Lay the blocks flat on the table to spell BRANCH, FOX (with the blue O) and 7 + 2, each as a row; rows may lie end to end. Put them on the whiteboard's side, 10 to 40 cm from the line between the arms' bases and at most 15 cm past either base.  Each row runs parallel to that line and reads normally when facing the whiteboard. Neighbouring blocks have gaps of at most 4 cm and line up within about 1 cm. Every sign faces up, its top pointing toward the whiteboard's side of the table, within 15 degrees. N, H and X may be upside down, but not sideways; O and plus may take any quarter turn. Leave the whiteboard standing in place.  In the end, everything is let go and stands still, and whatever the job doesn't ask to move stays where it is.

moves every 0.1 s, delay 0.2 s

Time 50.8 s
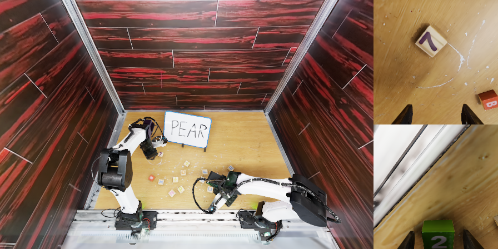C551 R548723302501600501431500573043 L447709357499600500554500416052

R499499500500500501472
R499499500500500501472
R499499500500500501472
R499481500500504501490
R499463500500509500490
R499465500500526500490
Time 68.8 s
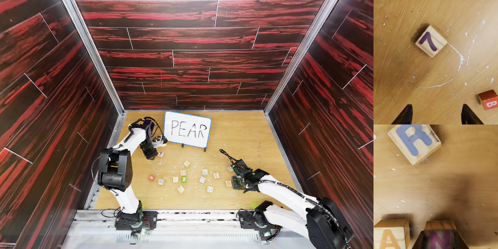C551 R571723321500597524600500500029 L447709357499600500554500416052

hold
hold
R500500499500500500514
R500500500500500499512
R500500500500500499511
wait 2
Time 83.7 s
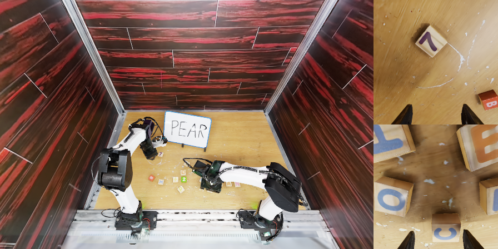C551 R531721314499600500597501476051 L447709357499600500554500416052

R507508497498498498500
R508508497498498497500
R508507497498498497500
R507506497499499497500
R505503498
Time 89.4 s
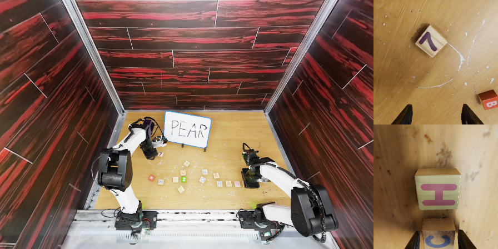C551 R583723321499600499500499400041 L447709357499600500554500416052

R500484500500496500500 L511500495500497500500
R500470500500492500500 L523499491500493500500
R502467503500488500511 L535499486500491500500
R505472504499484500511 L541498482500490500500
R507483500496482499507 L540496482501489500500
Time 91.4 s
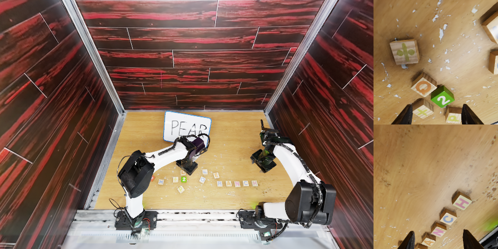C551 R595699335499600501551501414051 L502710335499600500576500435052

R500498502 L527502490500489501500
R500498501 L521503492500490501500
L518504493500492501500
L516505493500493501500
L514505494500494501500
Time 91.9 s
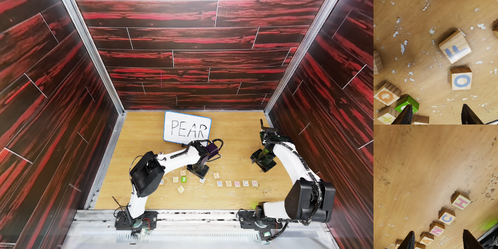C551 R595699335499600499554500416051 L515711330500600500582500443052

L512504496500495501500
L511504498500496501500
L511503498500496501500
L510503497500497501500
L510503496500497501500
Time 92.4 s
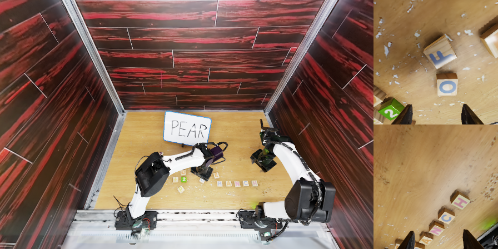C551 R595699335499600499554499416051 L520713328500600500585500448052

L507503496
L505503498
L503502499
L502501500
L502501500
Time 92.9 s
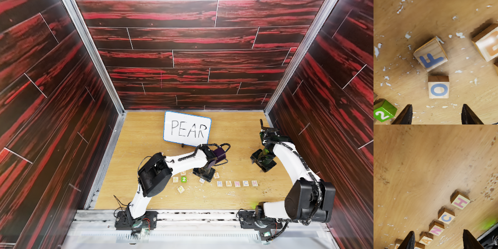C551 R595699335499600499554499416051 L522714327500600500586500449052

L502501500
L502501500
hold
hold
hold
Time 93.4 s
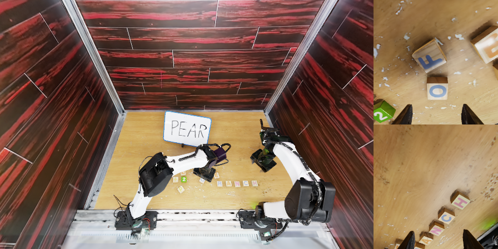C551 R595699335499600499554499416051 L523714327499600500587501450052

hold
L499506498
L498511496
L498516496
L497519497
L499517499
L499516500
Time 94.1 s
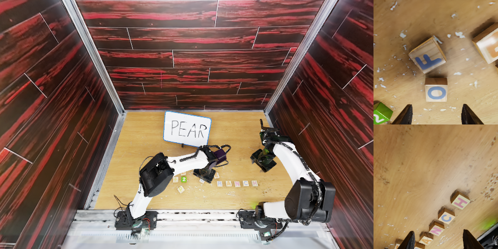C551 R595699335499600499554499416051 L523716326499600500587501450052

L499516499
L498516499
L498516499
L498513499
L498510499
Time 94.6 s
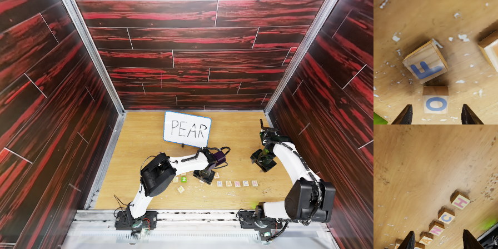C551 R595699335499600499554499416051 L523721326499600500587501450052

L498507499
L497507499
L497507498
L496507498
L497505499
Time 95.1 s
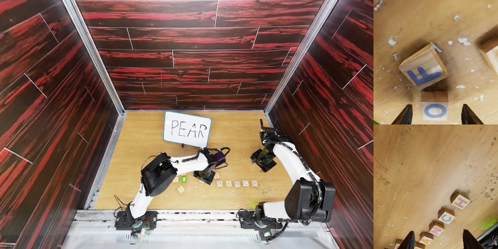C551 R595699335499600499554499416051 L523722326500600500587500450052

L499503500
L500501500
hold
hold
hold
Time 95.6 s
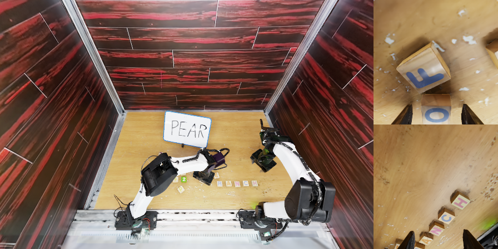C551 R595699335499600499554499416051 L523723325499600500587500450052

hold
L500499500500500500460
L500499500500500500460
L500499500500500500467
L500499500500500500474
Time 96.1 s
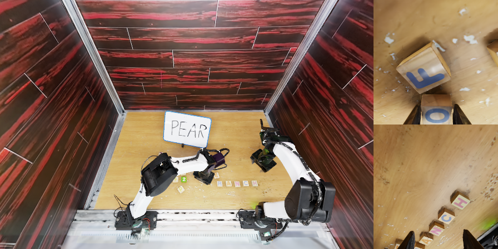C551 R595699335499600499554499416051 L523723325499600500587501450030

L500499500500500500474
L500499500500500500474
L500482500500498500490
L500464500500496500490
L492456502500493500490
L486453506501490498490
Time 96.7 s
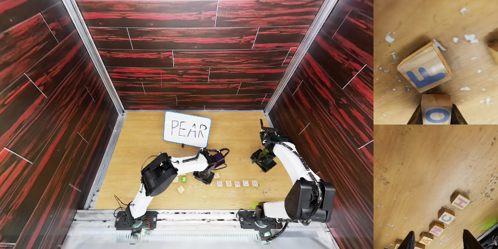C551 R595699335499600499554499416051 L522722325498600499587501451027

L470462508501489498490
L460471511501488498490
L452481512500489499490
L466488508500492500490
L469491508501494499490
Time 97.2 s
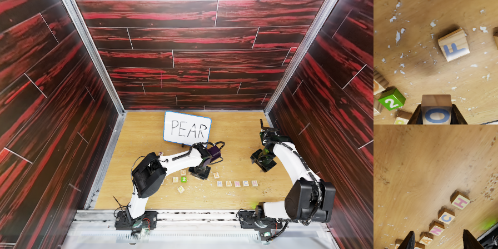C551 R595699335499600499554499416051 L514712327499600499592501461027

L468492509502494498490
L460493510502493498490
L471490512503495497490
L473491514503496497490
L470493514503496497490
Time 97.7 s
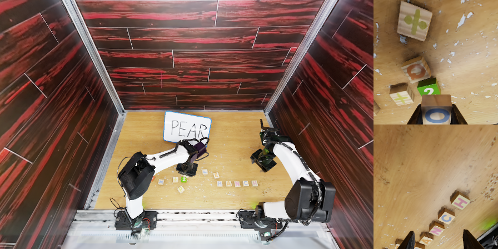C551 R595699335499600499554499416051 L498711330497600497596502472027

L461495513503495497490
L470493512503496497490
L473493512504497497490
L471495513504497497490
L462497512503496498490
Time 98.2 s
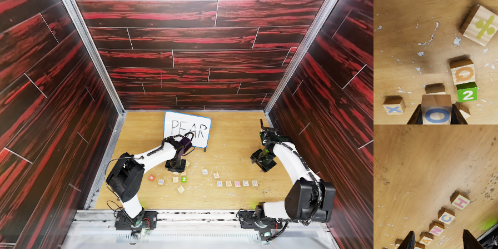C551 R595699335499600499554499416051 L485711334498600496598502482028

L470495512503497498490
L472496512504498498490
L470498513504498498490
L463500512504496499490
L470498512504497499490
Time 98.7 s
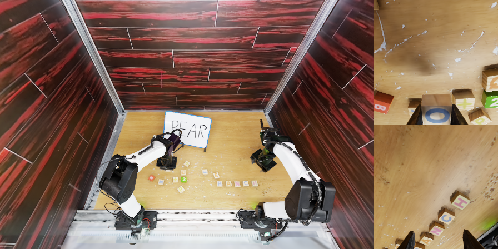C551 R595699335499600499554499416051 L473713338498600496599501490028

L477502510504497499490
L481505510505497499490
L482507509504496499490
L486503509504497499490
L493504509505499499490
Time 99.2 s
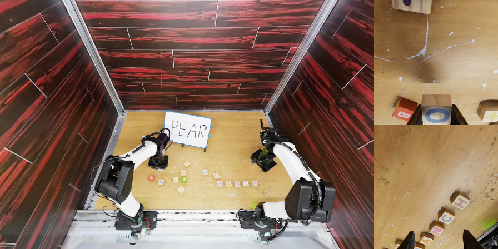C551 R595699335499600499554499416051 L461716340499600495600501499028

L497506507504501499490
L498509504503501500490
L498508505
L498509505
L498509505
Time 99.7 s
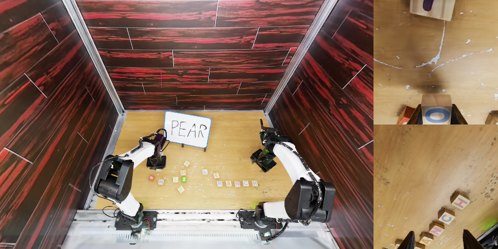C551 R595699335499600499554499416051 L459719341500600498600500501028

L498509504
L498507504
L498504504
L498502504
L497501503
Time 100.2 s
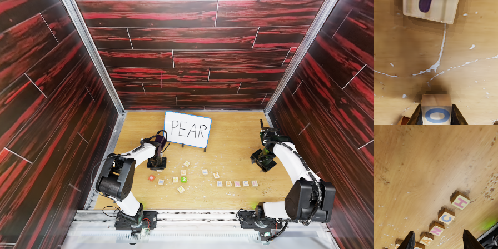C551 R595699335499600499554499416051 L459722341500600498600500501028

L497501503
L497501502
L497500502
L497500501
L498500501
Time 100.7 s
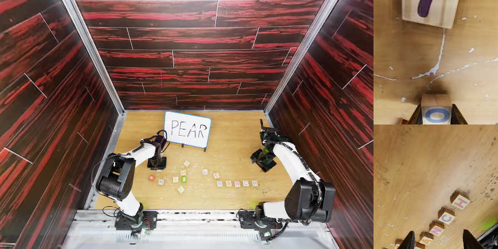C551 R595699335499600499554499416051 L459722342500600499600500500028

hold
hold
hold
L500500500500500500514
L500500500500500499514
L500500500500500499513
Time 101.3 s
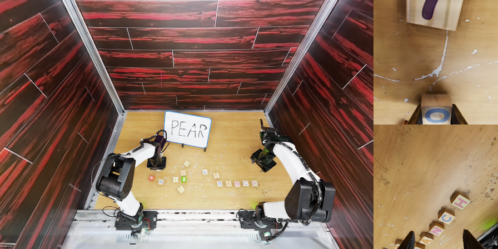C551 R595699335499600499554499416051 L459722342500600499600500500028

hold
hold
hold
L501484499500501500500
L501469500500502500500
L503464493500504499511
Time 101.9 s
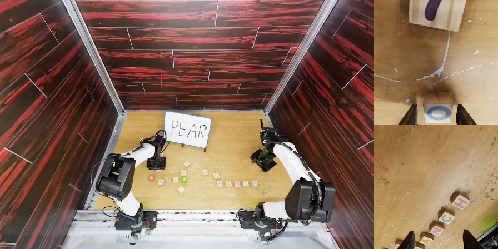C551 R595699335499600499554499416051 L458722342500600499600500500041

L506464489502506499511
L509474475501506499506
L510484467499506500500
L509491464498505500500
L505495472498503500500
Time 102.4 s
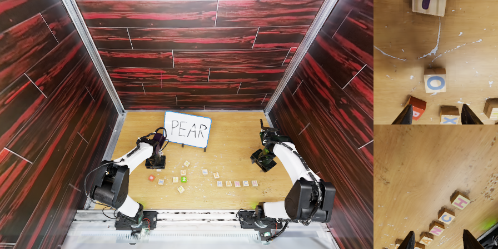C551 R595699335499600499554499416051 L460713338500600501600500493051

L505498479
L505500483500500500500
L505501484
L505500487501500499500
L505499491
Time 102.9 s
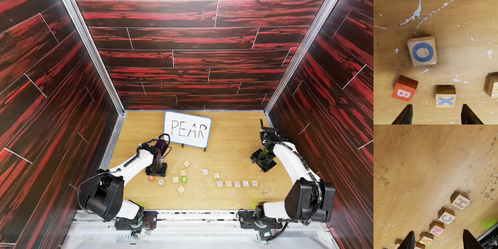C551 R595699335499600499554499416051 L461713329499600498599501489051

L505499492502500499500
L506499493
L505499493
L504498496502500499500
L504497498
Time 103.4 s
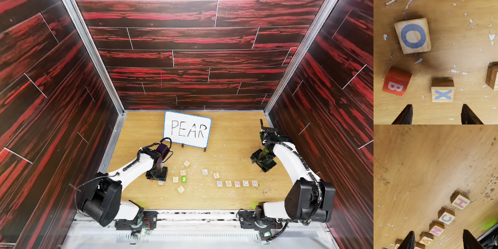C551 R595699335499600499554499416051 L462715324499600498599501487051

L504497500
L503497500
L503497500
L502496500
L502497500
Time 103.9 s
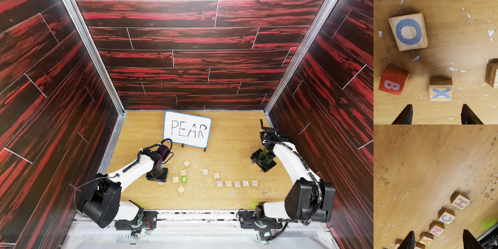C551 R595699335499600499554499416051 L463715324499600498599501486051

L501498500
hold
hold
hold
L501504499500499500500
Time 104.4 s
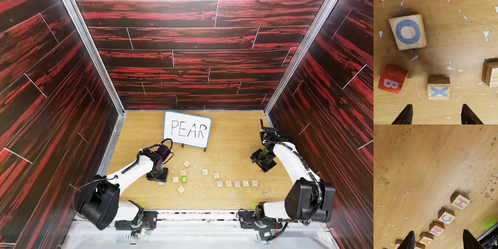C551 R595699335499600499554499416051 L463714324500600500599500487051

L503509497
L502514497
L502515499
L501513502
L502512504
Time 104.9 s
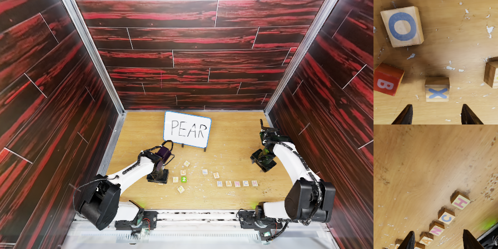C551 R595699335499600499554499416051 L464717322500600499599500488051

L501512503
L501513502
L500513502
L500511502
L500507502
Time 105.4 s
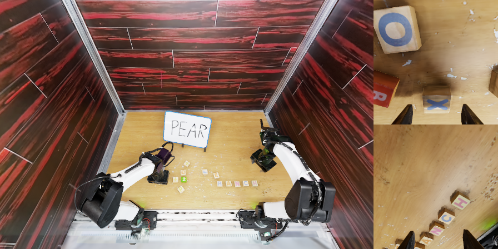C551 R595699335499600499554499416051 L464721322500600500599500488051

L500505501
L500504501
L499504500
L499504500
L499503500
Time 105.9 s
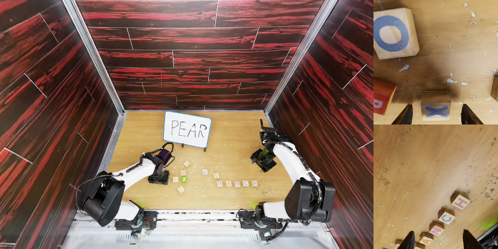C551 R595699335499600499554499416051 L464722323501600501599499488051

L499502500
hold
hold
hold
L500500500500500500460
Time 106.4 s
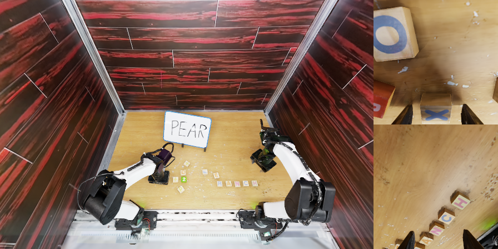C551 R595699335499600499554499416051 L464722323500600500599500488051

L500500500500500500460
L500500500500500500468
L500500500500500500472
L500500500500500500472
L500500499500500500472
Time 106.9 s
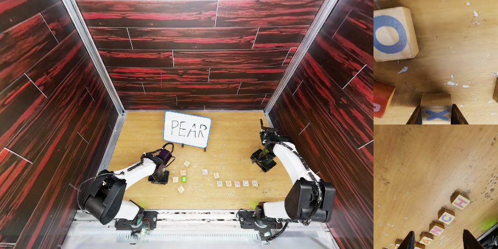C551 R595699335499600499554499416051 L464723323500600500599500488029

L500485500500504500490
L500470500500508500490
L500468501500515500490
L502470505501521499490
L502480506500525500490
L502484507499528500490
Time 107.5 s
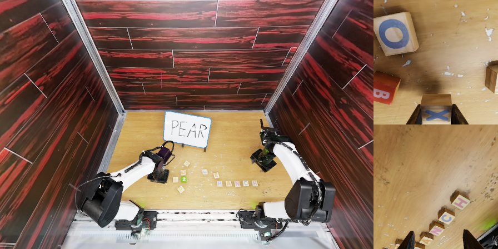C551 R595699335499600499554499416051 L464717323500600500598500481029

L505486512500529500490
L506488515500530500490
L506490516500530500490
L505490517500530499490
L505491518501530499490
